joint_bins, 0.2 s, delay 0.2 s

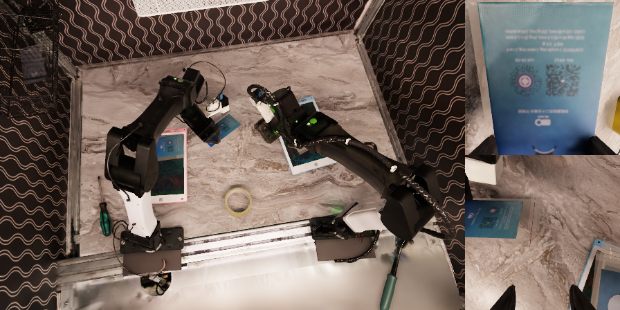R joints 37 87 64 -30 0 0, 323 -70 146, 47 35 -81, 59 -81 0, 46. L joints -22 117 92 -68 26 31, 322 98 78, -22 -37 -90, -74 -53 40, 75. Camera -25 36 918, 31 -1 -95, -7 -100 -2

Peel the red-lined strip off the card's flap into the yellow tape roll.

130 131 130 130 129 130 99 128 128 128 128 128 128 171
